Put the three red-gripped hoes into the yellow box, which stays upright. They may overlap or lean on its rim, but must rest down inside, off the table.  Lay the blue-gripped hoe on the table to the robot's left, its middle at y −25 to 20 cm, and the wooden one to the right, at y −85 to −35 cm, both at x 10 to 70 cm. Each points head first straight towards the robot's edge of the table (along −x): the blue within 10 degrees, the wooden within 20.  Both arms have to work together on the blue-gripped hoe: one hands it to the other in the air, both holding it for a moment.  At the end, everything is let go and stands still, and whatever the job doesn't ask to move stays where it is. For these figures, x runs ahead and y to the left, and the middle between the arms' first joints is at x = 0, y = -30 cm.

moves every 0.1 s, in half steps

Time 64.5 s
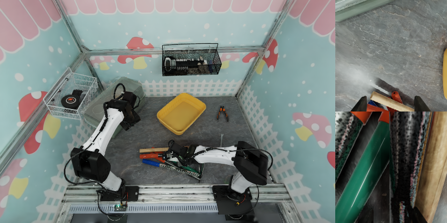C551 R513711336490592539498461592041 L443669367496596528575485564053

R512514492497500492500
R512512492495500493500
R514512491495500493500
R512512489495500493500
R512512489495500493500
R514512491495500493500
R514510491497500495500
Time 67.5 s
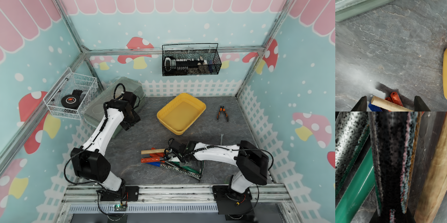C551 R517706332498596528494472596022 L443669367496596528575485564053

R478354537521502513490
R480350538522504514490
R487348536519504512490
R487370536521504513490
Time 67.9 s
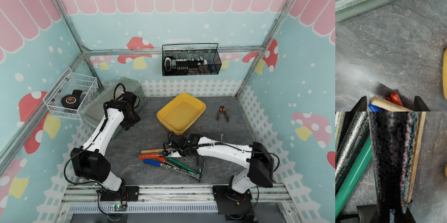C551 R516690332498596527493473596022 L443669367496596528575485564053

R481396539524504516490
R486432533522504514490
R485444535521504513490
R477442541524504518490
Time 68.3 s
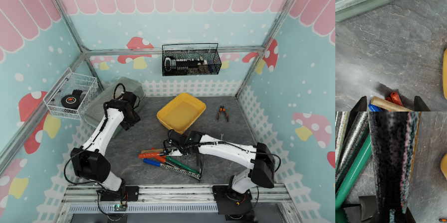C551 R518686331500597526493474596022 L443669367496596528575485564053

R472442544525504520490
R471444541525502520490
R477454535521502516490
R486472525515502510490
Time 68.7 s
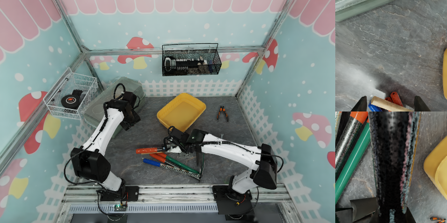C551 R515680335493594534495465594022 L443669367496596528575485564053

R494490513507502504490
R499502507
R500504503
R500504500
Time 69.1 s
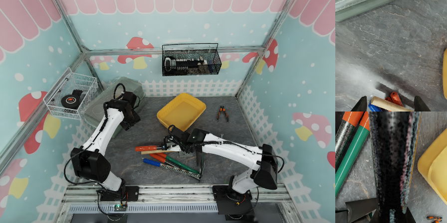C551 R514679336492593537496463593022 L443669367496596528575485564053

R501504499
R500504497
R500504497
R500504497
R501504499
R500504497
R500504497
R501504508500498500490
R503502521504496501490
R502500549509490505490
R502498574513484506490
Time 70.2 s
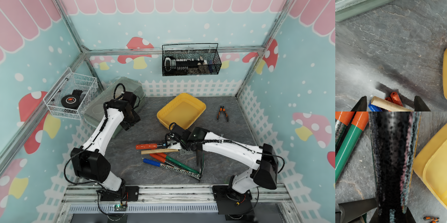C551 R515679341491591539496460592022 L443669367496596528575485564053

R502496571513482506490
R495494573516478509490
R489494576518474510490
R487494584519472512490
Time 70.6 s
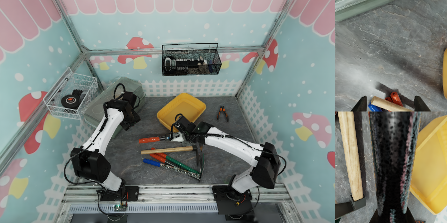C551 R517678354486588545491453588022 L443669367496596528575485564053

R484494566515476510490
R480494568515476510490
R479498572515472510490
R478500585518470513490
